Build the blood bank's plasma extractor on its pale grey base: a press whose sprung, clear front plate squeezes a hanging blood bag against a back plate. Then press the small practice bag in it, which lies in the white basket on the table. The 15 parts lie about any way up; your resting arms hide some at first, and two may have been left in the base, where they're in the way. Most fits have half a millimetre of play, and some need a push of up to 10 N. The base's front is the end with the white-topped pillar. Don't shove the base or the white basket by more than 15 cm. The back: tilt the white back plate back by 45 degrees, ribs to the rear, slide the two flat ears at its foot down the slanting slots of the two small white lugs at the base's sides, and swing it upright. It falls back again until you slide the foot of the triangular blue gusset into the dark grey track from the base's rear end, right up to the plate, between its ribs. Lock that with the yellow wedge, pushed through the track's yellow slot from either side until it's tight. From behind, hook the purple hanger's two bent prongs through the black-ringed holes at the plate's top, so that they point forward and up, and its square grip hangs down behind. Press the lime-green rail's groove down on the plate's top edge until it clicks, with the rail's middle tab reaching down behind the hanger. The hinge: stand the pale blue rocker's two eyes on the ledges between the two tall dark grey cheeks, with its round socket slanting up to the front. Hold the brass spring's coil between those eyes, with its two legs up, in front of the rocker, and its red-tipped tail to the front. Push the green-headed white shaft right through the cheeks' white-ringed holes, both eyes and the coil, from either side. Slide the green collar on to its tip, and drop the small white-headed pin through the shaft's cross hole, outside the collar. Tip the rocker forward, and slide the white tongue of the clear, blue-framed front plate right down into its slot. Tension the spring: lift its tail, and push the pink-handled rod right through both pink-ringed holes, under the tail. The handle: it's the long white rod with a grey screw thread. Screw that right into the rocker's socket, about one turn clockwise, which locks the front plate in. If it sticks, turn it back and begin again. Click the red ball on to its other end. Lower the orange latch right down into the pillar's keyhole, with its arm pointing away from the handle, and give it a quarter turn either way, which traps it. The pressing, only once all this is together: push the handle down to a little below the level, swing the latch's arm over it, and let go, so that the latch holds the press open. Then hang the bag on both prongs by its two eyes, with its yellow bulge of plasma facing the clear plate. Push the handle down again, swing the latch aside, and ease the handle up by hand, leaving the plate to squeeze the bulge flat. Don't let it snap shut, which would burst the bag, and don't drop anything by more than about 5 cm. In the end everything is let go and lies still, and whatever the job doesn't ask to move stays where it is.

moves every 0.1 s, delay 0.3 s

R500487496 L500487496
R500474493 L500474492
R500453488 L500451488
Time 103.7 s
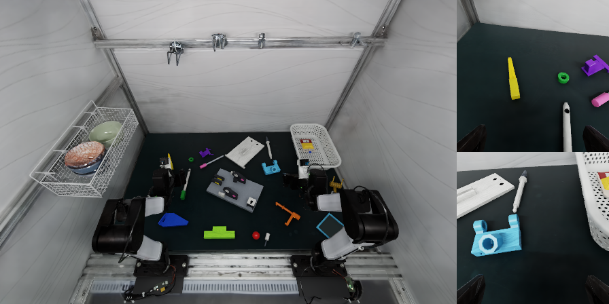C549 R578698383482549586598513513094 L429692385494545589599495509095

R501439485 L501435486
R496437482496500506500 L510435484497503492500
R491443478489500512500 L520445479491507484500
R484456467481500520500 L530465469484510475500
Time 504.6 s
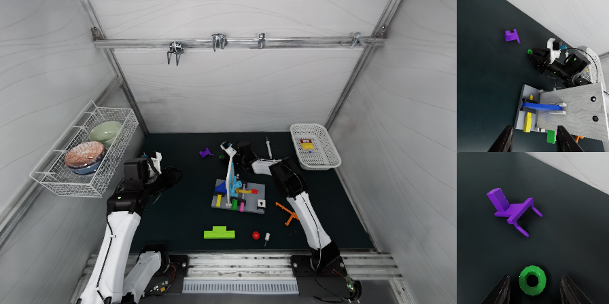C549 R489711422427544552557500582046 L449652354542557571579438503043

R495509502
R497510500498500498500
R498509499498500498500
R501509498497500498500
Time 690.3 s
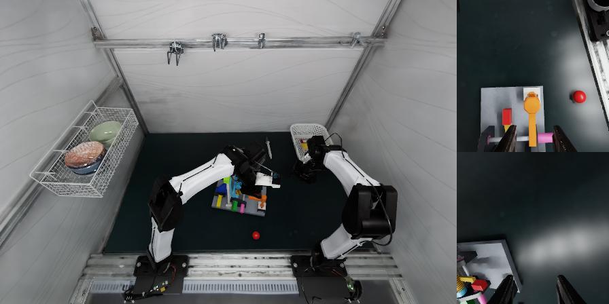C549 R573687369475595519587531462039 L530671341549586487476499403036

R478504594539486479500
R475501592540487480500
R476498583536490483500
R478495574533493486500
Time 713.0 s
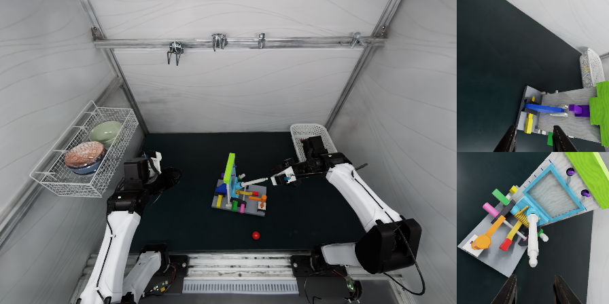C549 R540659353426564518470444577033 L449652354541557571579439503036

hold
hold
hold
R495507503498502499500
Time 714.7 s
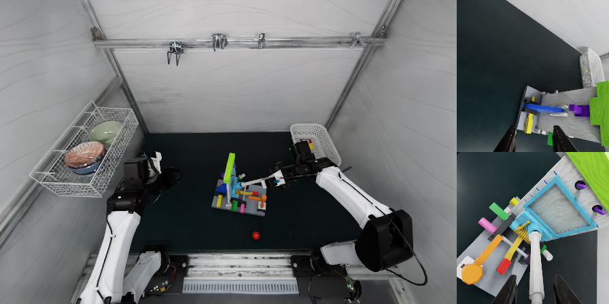C549 R531665353422562514470445578033 L449652354541557571579439503036

R501506507500503498495
R501506506499503498495
R502506506499503497494
R502505506499503497494
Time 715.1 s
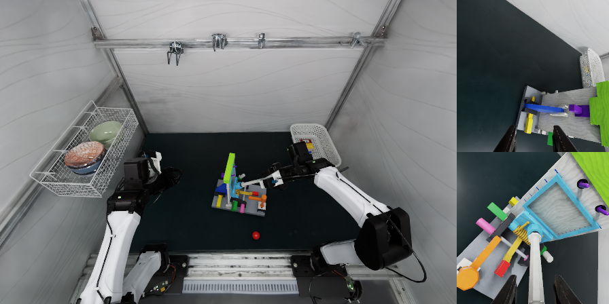C549 R530666353423562514470445578032 L449652354541557571579439503036

R501505505500503498494
R501503504500502499494
R500501502500501499494
R500501501500500499494
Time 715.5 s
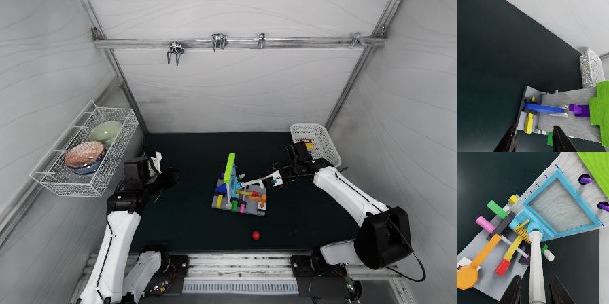C549 R530667354423562515471446579025 L449652354541557571579439503036

R500500500500500500494
R500499500500500500494
R500498500500500500495
R500499500500500500495
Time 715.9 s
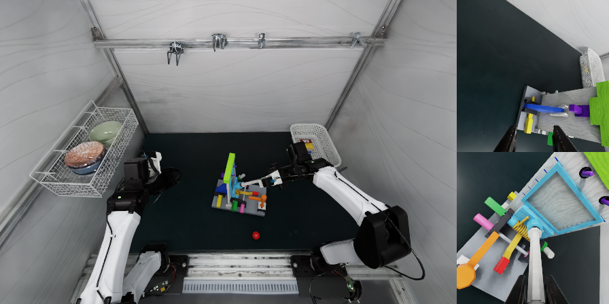C549 R530668355424564516471446579016 L449652354541557571579439503036

R500498500500500500495
R500499500500500500495
R500499500500500500507
hold
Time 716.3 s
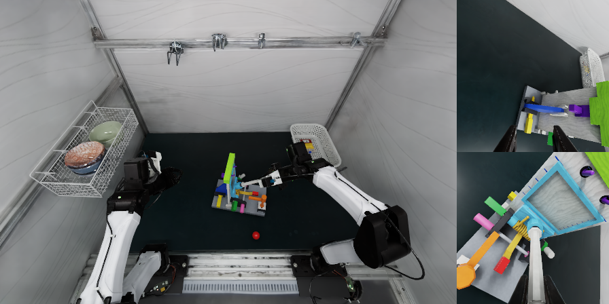C549 R530668355425564516471446579013 L449652354541557571579439503036

hold
hold
R500499500495504501500
R499500500489509503500
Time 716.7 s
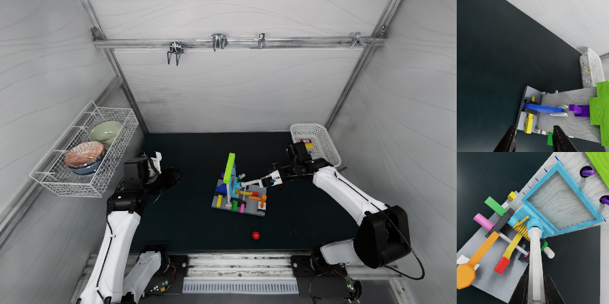C549 R530668355425564516471446579013 L449652354541557571579439503036

R497501500484513503500
R496502500481515504500
R496502501480516504500
R496502501480516504500
R496501501469526507500
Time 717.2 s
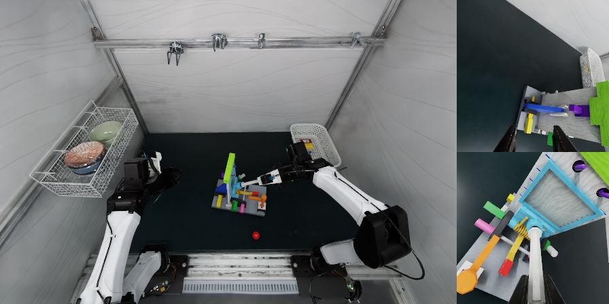C549 R530668355425564516477452585013 L449652354541557571579439503036

R496501501457535509500
R497501501448543510500
R497501502444547511500
R497501502442549512500
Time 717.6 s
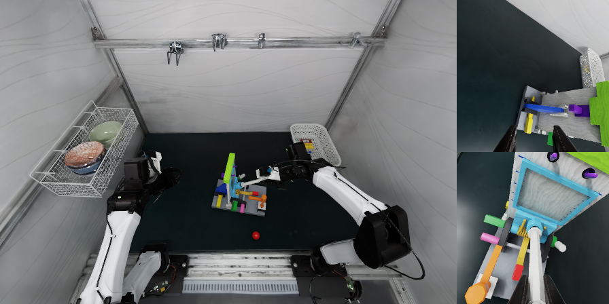C549 R530668355425564516495471596013 L449652354541557571579439503036

R497500503441550512500
R498500503440550512500
R498500504440550512500
R499501504440551512500
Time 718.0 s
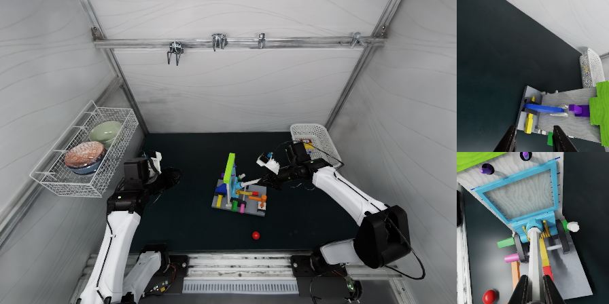C549 R529668354425564515543531585013 L449652354541557571579439503036

R498501505440551511500
R498502505440551511500
R497504505440551511500
R498504506439551511500
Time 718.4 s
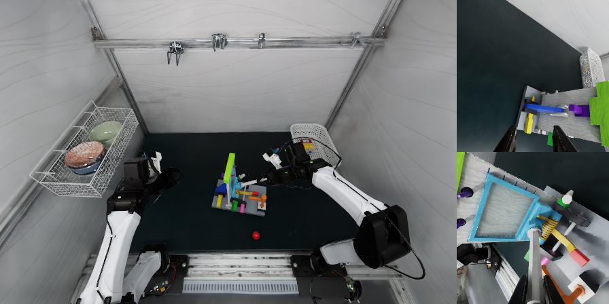C549 R529668354424564514565572525013 L449652354541557571579439503036

R498505506439551511500
R499505505457537507500
R499505505474523504500
R499506505488512501500
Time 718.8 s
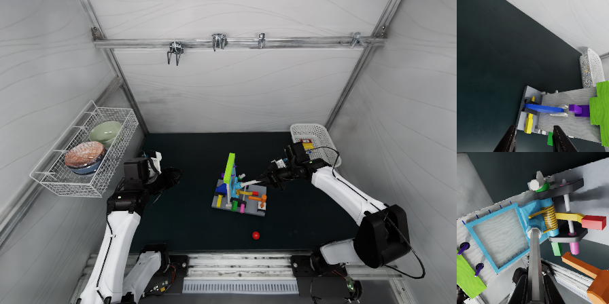C549 R528668354423563514549571450013 L449652354541557571579439503036

R499506504495506500500
R500500500500500500500
R500500500500500500500
hold
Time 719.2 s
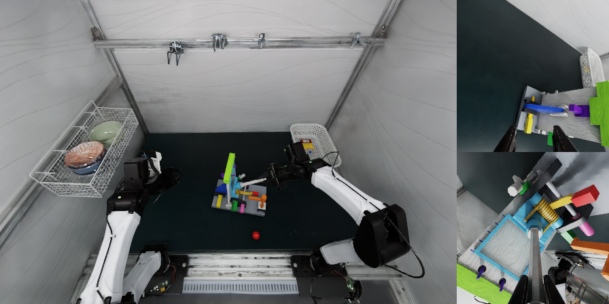C549 R528668354423562514530555422013 L449652354541557571579439503036

hold
hold
hold
hold
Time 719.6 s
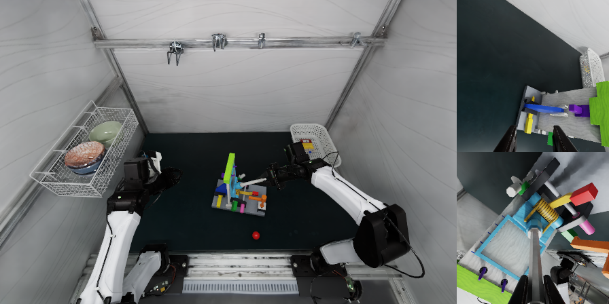C549 R528668354423562514528553420013 L449652354541557571579439503036

hold
R500500500501499500514
R500500500501499500514
R500500500501499500509
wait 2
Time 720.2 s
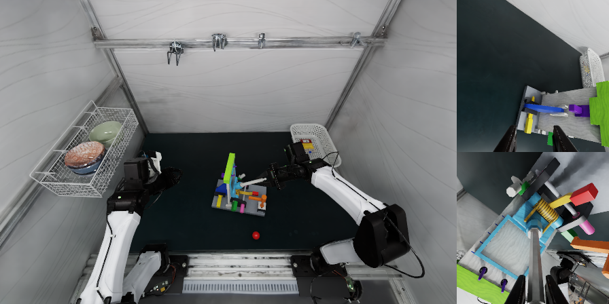C549 R528668354423562514528553420017 L449652354541557571579439503036

hold
R502501502518487496500
R503502504535474492500
R503502503549462490500
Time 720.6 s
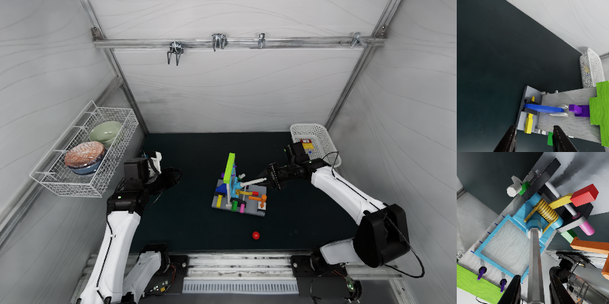C549 R528668354423563514529554421025 L449652354541557571579439503036

R503501503556456489500
R503500503560453488500
R502500503562451488500
R502499503563451488500
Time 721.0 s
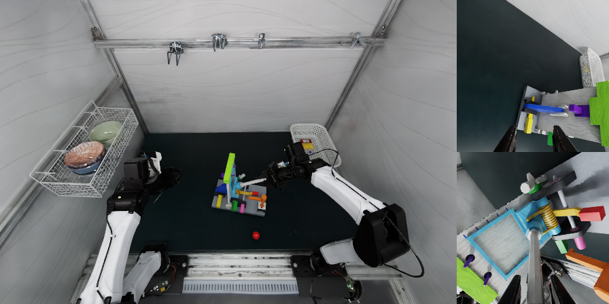C549 R528668354424563514549571450025 L449652354541557571579439503036

R502499502564450489500
R501499502564450489500
R501499502564449489500
R501499502564449489500
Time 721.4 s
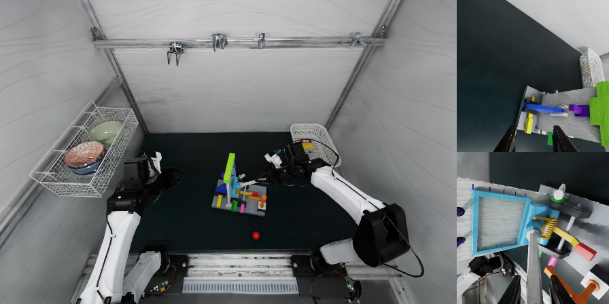C549 R528669354424564514565572522025 L449652354541557571579439503036

R501499502564449489500
R501499501564450489500
R502499501564450489500
R502499501563450489500
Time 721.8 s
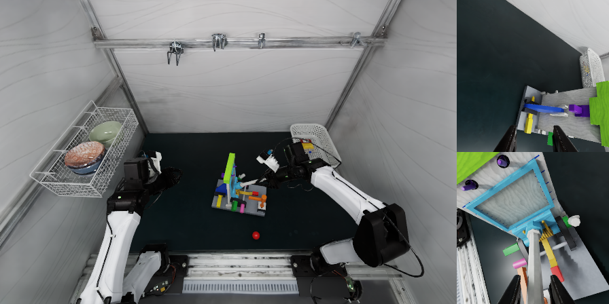C549 R528669355425564515544532584025 L449652354541557571579439503036

R502499501563450489500
R501500500546464492500
R501500500528478495500
R502500500514489498500
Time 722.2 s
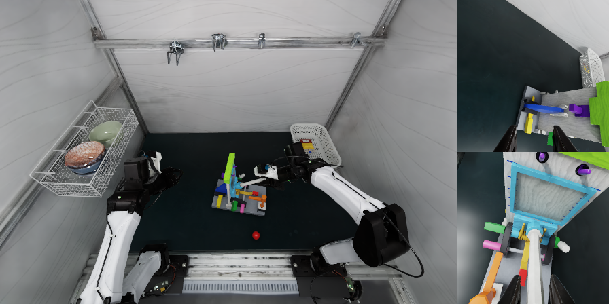C549 R528668355425564515502480598025 L449652354541557571579439503036

R502500500507495499500
R502500500503498500500
hold
hold
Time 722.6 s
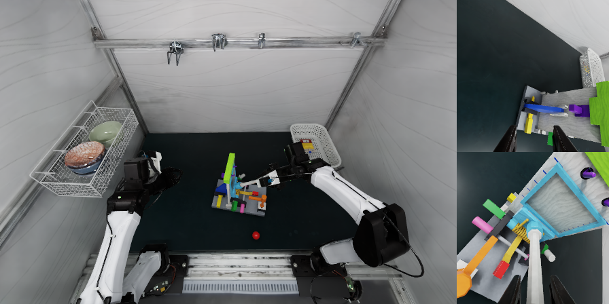C549 R528668355425564515471447579025 L449652354541557571579439503036

hold
R501500499499501501495
R501500499499501501495
R501499500499501501494
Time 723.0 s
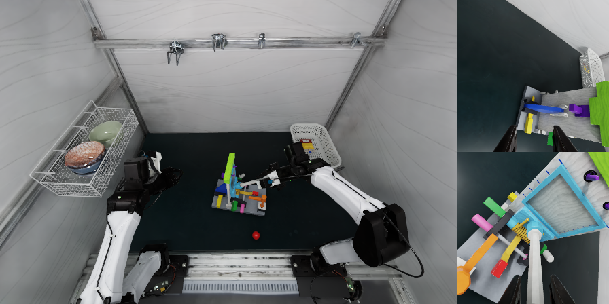C549 R528668355425564515469445577025 L449652354541557571579439503036

R500498500499501501494
R499497500500501501494
R499497499500500501494
R499498499500500501494
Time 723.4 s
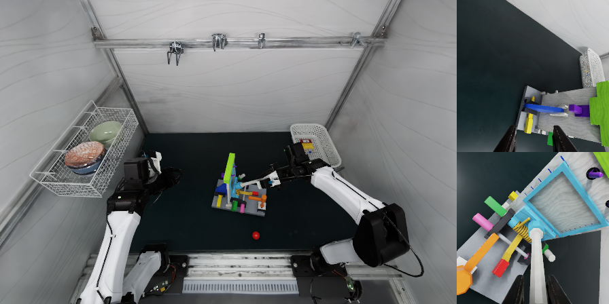C549 R529669355425564515469445578020 L449652354541557571579439503036

R499499499500500500495
R499499499500500500495
R499499499500500500495
R500499499500500500507
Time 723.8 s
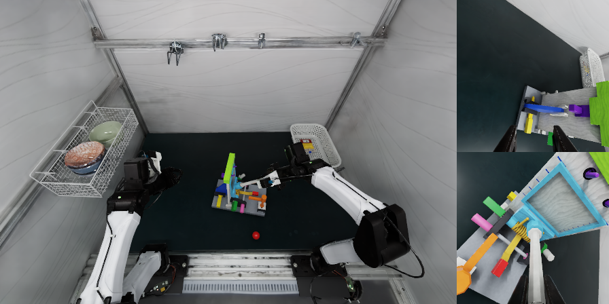C549 R529669355425564516470445578013 L449652354541557571579439503036

hold
hold
hold
hold
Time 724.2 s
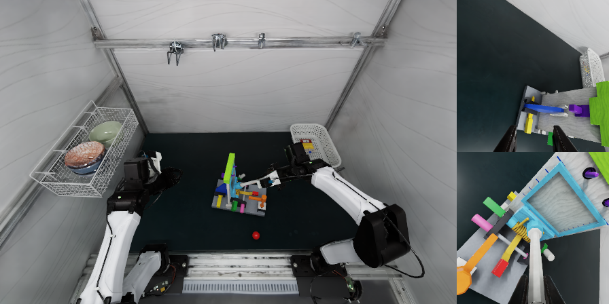C549 R529669355425564516471445578013 L449652354541557571579439503036

R500500500494504501500
R499501501488509502500
R497502501484513503500
R496503501481515504500
R495504502480516504500
R494504502480516504500
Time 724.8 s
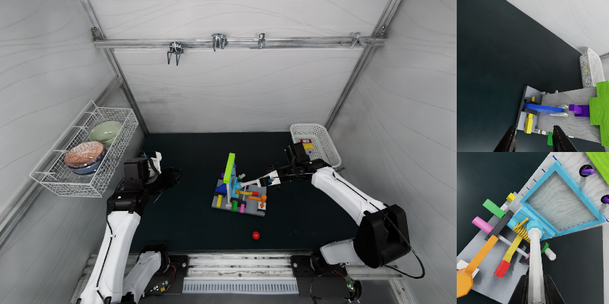C549 R529669355425564516475450583013 L449652354541557571579439503036

R494504502468526506500
R494504502457535508500
R494504503448543510500
R494504503443546511500
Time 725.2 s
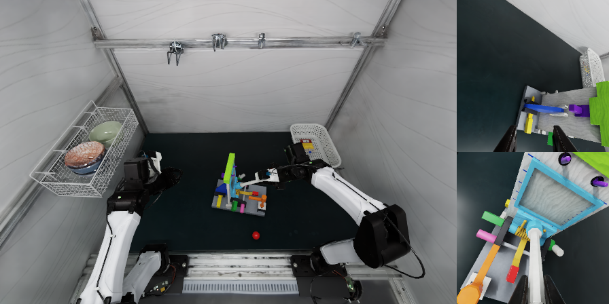C549 R528669355425564516492467594013 L449652354541557571579439503036

R494504503441548512500
R495504504440549512500
R495504504440550512500
R495504505440550512500
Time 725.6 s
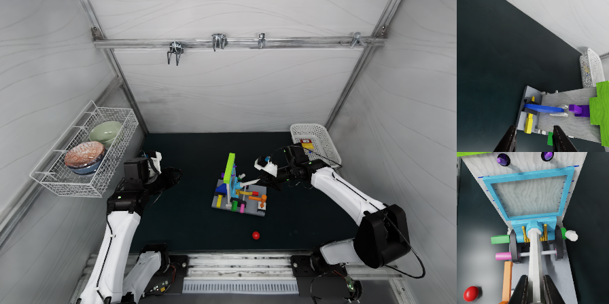C549 R528669354425564515532515593013 L449652354541557571579439503036

R495504505439550511500
R495505505439550511500
R495505506439550511500
R496505506439550511500
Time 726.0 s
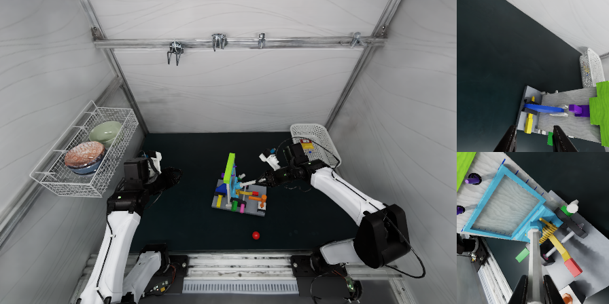C549 R528669354424564515563564544013 L449652354541557571579439503036

R496505506439550511500
R496506506439550511500
R496506506456537507500
R496507505472523504500
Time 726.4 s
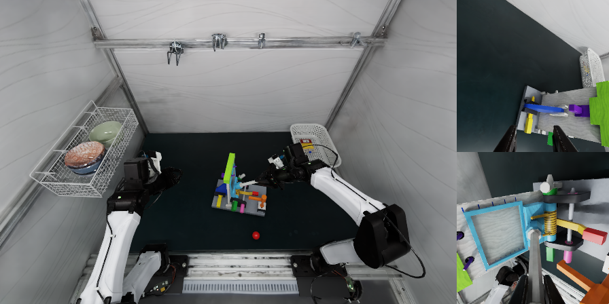C549 R527669354424563515560577479013 L449652354541557571579439503036

R500500500500500500500
R500500500500500500500
hold
hold
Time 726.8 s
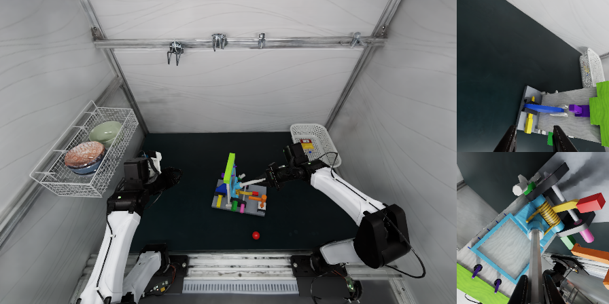C549 R527668355424562516534560428013 L449652354541557571579439503036

hold
R500501500500500500516
R500500500500500500516
R500500501501500500510
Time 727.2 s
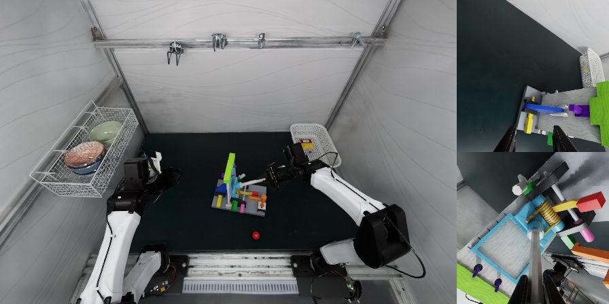C549 R527668354423562516534560428013 L449652354541557571579439503036

R501501501
hold
hold
R507494499
